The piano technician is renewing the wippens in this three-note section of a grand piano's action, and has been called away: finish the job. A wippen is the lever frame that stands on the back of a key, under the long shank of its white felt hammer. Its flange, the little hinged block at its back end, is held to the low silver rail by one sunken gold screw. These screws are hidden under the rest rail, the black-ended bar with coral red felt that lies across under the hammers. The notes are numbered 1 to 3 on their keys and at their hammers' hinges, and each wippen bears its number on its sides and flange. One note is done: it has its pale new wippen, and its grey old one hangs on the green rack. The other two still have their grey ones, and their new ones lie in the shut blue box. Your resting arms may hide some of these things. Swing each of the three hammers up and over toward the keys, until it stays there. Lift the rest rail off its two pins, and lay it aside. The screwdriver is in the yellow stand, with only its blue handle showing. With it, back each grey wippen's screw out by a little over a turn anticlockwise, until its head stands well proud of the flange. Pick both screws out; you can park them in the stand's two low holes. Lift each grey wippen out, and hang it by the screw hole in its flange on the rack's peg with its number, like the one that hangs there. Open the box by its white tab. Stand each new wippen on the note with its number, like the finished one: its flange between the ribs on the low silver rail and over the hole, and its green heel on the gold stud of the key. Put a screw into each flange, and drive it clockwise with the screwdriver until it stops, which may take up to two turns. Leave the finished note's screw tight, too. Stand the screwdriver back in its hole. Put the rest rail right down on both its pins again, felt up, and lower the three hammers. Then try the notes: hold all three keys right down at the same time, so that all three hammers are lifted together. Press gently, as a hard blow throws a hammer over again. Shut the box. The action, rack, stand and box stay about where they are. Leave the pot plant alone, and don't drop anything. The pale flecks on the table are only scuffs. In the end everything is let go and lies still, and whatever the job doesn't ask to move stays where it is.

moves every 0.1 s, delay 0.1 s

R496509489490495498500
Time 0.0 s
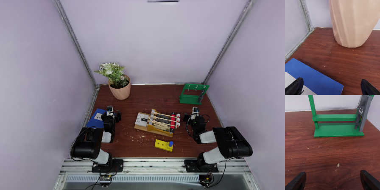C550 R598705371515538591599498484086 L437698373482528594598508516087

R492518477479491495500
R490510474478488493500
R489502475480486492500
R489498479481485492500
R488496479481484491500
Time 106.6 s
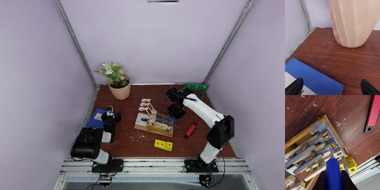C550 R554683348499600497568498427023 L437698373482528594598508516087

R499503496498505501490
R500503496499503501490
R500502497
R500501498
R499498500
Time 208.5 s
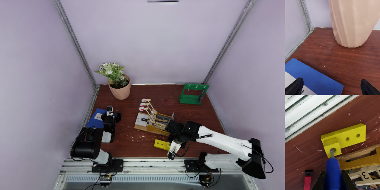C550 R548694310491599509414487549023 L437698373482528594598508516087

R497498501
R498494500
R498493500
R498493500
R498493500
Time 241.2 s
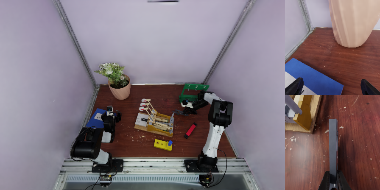C550 R586713377434575494506513599010 L437698373482528594598508516087

R500502496
R502501496
R502501497
R502501498
hold
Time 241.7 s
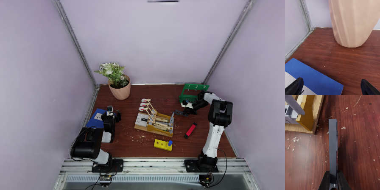C550 R585713376433574492506515599010 L437698373482528594598508516087

R502501500
hold
hold
hold
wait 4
R501502501
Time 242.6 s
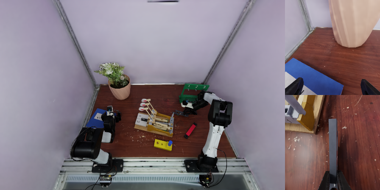C550 R586713376434574492505516599010 L437698373482528594598508516087

R501503501
R500502501
R500502501
R500502501500500500533
R501502501500501500533
R500501501501501501525
R498496503
R497495504503501502500
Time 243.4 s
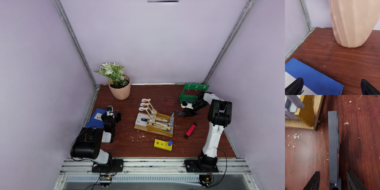C550 R586715375436576489505518598041 L437698373482528594598508516087

R497495503502501502500
R496485499500501503500
R495475495498501503500
R496464496
R498453500501501501500
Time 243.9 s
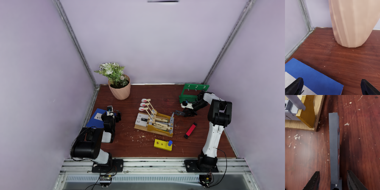C550 R586714375435575489505519598042 L437698373482528594598508516087

R499456505495511497500
R499464505488521495500
R499476503478532493500
R499485502472539492500
R499489501468543491500
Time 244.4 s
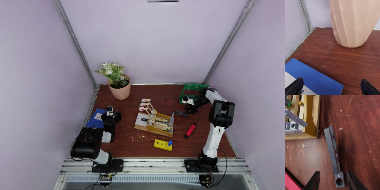C550 R587705376436576492525531592042 L437698373482528594598508516087

R499490501467546490500
R500490501467547490500
R500491502468548490500
R501492503470548490500
R501492503470549491500
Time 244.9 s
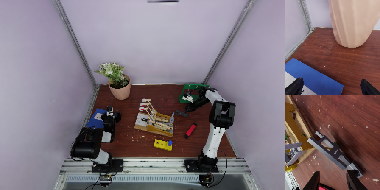C550 R586704376439579492568557546042 L437698373482528594598508516087

R501492504471549491500
R501492505472550491500
R501492505472550491500
R501492505473551491500
R501491506474551492495
